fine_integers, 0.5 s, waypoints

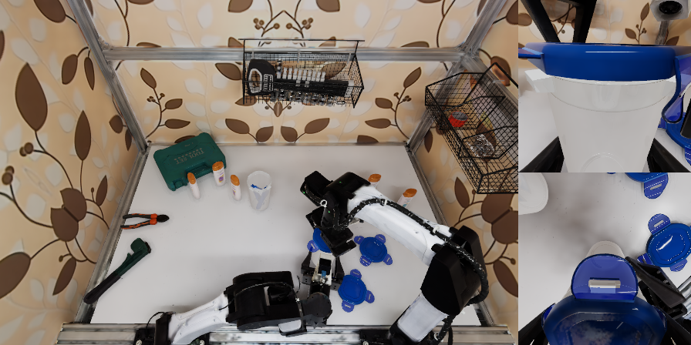R 240 -124 132, -1 -3 -100, -88 -48 2, 94. L 225 -125 66, 97 -25 3, -25 -97 7, 73. Camera -119 61 887, 63 1 -78, 0 -100 -1
24004,-12369,13157,26739,-15937,168,9420,22510,-12508,6551,20333,-1909,20780,7255

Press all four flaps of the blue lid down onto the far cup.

23295,-12683,13251,26809,-15881,-212,8086,22278,-12026,3974,21390,-3434,20905,6166
